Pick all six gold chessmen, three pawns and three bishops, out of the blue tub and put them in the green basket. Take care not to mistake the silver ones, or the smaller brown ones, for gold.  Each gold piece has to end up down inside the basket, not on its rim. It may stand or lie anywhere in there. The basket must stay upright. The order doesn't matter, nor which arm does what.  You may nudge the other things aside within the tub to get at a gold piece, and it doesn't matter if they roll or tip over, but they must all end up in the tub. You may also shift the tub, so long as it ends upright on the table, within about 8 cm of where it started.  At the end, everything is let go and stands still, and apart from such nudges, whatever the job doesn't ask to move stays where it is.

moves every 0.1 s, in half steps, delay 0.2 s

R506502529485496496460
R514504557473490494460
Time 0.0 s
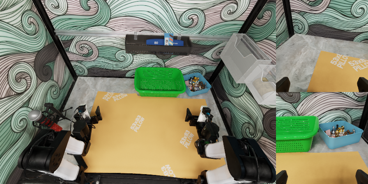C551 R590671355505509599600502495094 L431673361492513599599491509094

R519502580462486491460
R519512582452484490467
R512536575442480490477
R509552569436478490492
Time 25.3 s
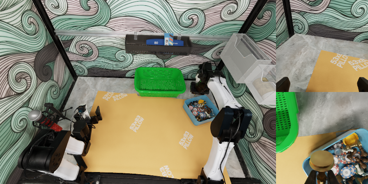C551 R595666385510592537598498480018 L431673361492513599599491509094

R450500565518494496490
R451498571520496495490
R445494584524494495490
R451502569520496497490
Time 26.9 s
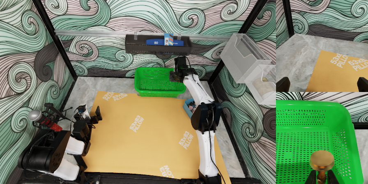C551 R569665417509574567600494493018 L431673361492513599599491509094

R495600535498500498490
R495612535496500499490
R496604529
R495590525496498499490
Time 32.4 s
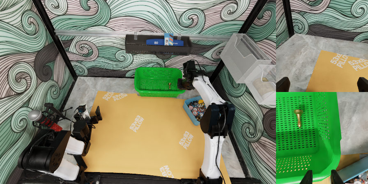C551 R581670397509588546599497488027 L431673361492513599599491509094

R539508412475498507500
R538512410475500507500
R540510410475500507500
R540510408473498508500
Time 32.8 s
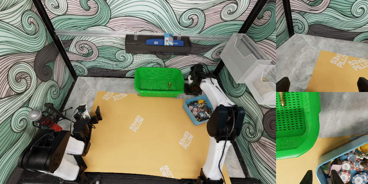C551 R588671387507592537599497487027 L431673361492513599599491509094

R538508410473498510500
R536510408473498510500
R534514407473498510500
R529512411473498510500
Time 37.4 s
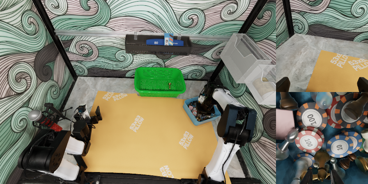C551 R605692356499600500599501483027 L431673361492513599599491509094

R498514498
R497512494
R497510494
R497510492
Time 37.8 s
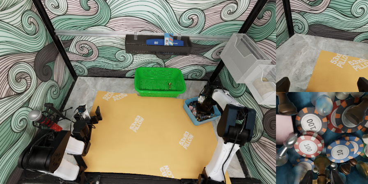C551 R605693357499600501599501483027 L431673361492513599599491509094

R497510492
R497508494
R498504498
R500500500502500500473
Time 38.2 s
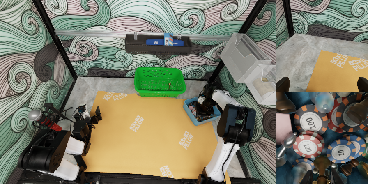C551 R605694357499600500599501483027 L431673361492513599599491509094

R500500500500500500473
R500500498500500500484
R500500498500500500484
R500500498500500500484
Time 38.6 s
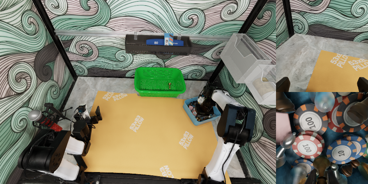C551 R605695357499600500599501483017 L431673361492513599599491509094

R500476500
R500454500
R501426504
R503402510
R508382513
R507376509
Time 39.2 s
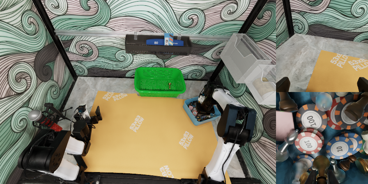C551 R605690357499600500599501483017 L431673361492513599599491509094

R504412497
R500460482490500501490
R496500470484500504490
R499506478486500502490
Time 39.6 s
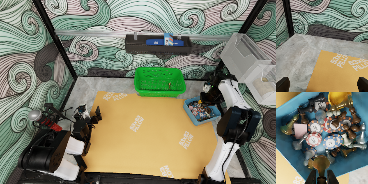C551 R607672363501600507599500483017 L431673361492513599599491509094

R500504486492500501490
R501500492
R503496496
R504496497
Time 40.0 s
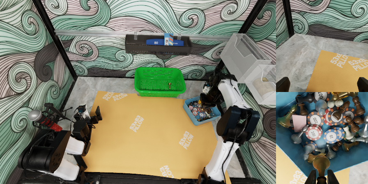C551 R606673360500600501599501483017 L431673361492513599599491509094

R504496499
R504496501
R503496504
R501496504
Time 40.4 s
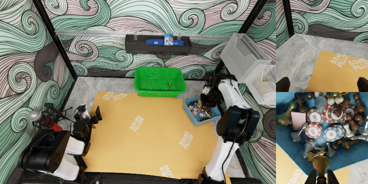C551 R606673359499600500599501483017 L431673361492513599599491509094

R501496504
hold
hold
hold
hold
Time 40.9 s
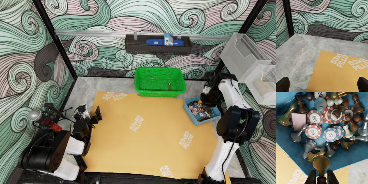C551 R606673360499600501599501483017 L431673361492513599599491509094

R481492523506498501490
R464482545514496500490
R448476563520496501490
R449484553516496502490
R443486558519498504490
R446486564521500503490
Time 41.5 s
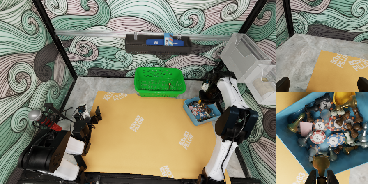C551 R603670365500600507599501485017 L431673361492513599599491509094

R440482577525500503490
R448484563521500503490
R444484564521500505490
R446484566523502505490
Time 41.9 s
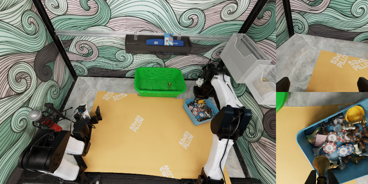C551 R596667373501599515599501488017 L431673361492513599599491509094

R438480579527500504490
R446484566523500505490
R443484568523500505490
R445486570525500505490
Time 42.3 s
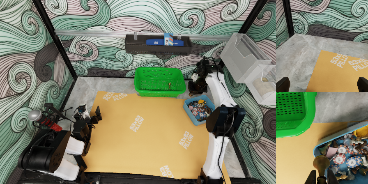C551 R588664382500597525599503490017 L431673361492513599599491509094

R436486581529500504490
R445490568525500503490
R445492572529500504490
R446494576531500504490
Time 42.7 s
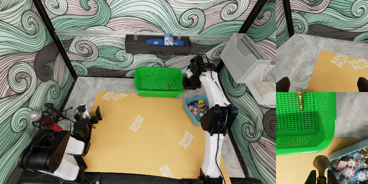C551 R581662391498594535600505492017 L431673361492513599599491509094

R439494589537500503490
R448500576531500502490
R444500580533500504490
R443494586537500503490
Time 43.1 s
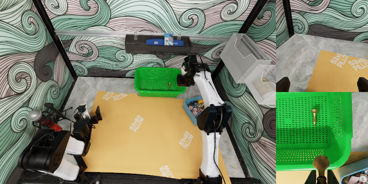C551 R573662399496589545600507495017 L431673361492513599599491509094

R440494595541500503490
R448496580535500503490
R450508579533500504490
R454518579531502504490
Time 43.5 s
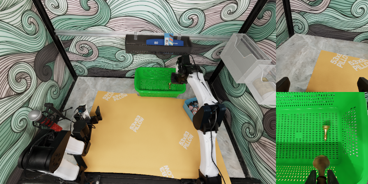C551 R565664408495583555600507498017 L431673361492513599599491509094

R455536585531502502490
R462532566523502503490
R471540552517502504490
R480540545515502504490
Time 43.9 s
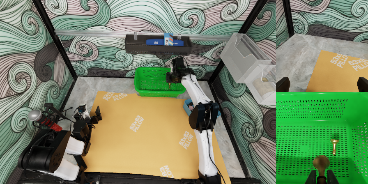C551 R560670417494578562600507500017 L431673361492513599599491509094

R486546546512502502490
R487548538510502503490
R488556532506502501490
R490542530506502501490
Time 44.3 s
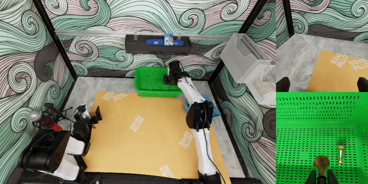C551 R558678421494577563600508500017 L431673361492513599599491509094

R490532530508502503490
R490526528508502503490
R491518525508502503490
R491510525510502503490
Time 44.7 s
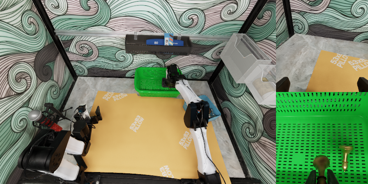C551 R558687422494579561600507500017 L431673361492513599599491509094

R489506526510502503490
R491506523510502503490
R491508525510502503490
R491510523510502503490
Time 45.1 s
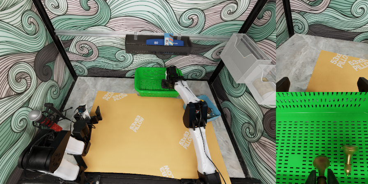C551 R557691423494580560600507500017 L431673361492513599599491509094

R491506523510502503490
R491500521510502503490
R492494519510502503490
R493492521510502503490
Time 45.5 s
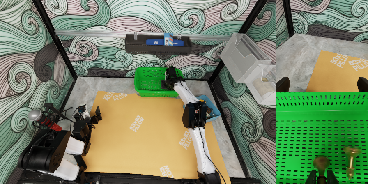C551 R557694424494580560600507500017 L431673361492513599599491509094

R493490521510502503490
R492490519510502503490
R494494515508502501490
R493498509506502501490
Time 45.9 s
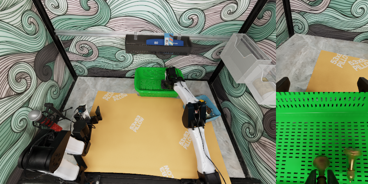C551 R557694425494579561600507500017 L431673361492513599599491509094

R495502505
R494504501
R496506497
R497508494
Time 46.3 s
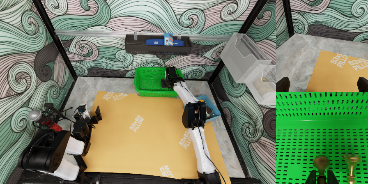C551 R557692427494576564600508499017 L431673361492513599599491509094

R499508494
R499504496
R500494500
R500490502
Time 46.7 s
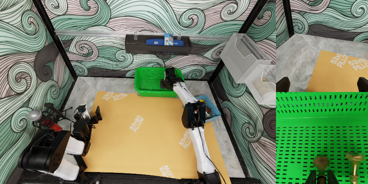C551 R556694426494577563600508499017 L431673361492513599599491509094

R500490502
R500490502
R500490502
R500490502
R500494500
hold
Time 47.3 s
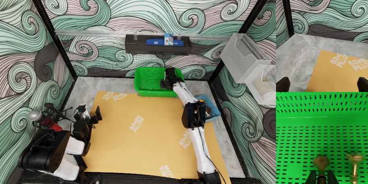C551 R556694426494577564600508499017 L431673361492513599599491509094

hold
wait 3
R502502498498500500518
R502502498498500500518
R502500498498500500515
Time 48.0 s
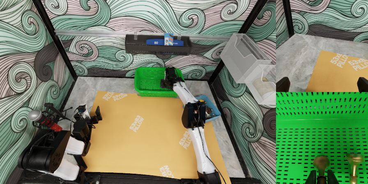C551 R556693427494577564600508499018 L431673361492513599599491509094

hold
hold
R500496502
R501452494506508503500
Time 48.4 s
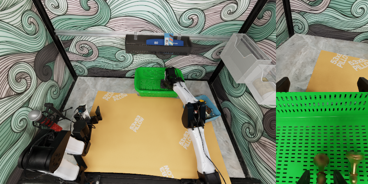C551 R556694426494578563600508499034 L431673361492513599599491509094

R502410486511516507500
R503368477515522508500
R500320482523526509500
R497346490523520507500
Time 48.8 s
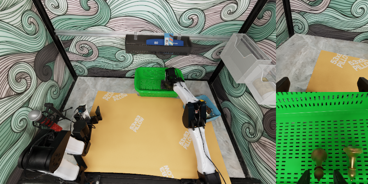C551 R557693424496579561600509495034 L431673361492513599599491509094

R506362481519522508500
R514378472513526508500
R540410454505532507500
R561428443501536508500
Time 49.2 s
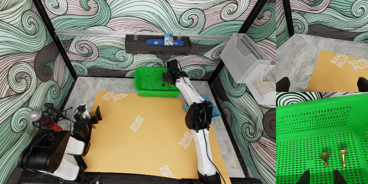C551 R556671422500571570598514487034 L431673361492513599599491509094

R567446443499536506500
R574472448497534506500
R586496450495534505500
R594514449491534505500
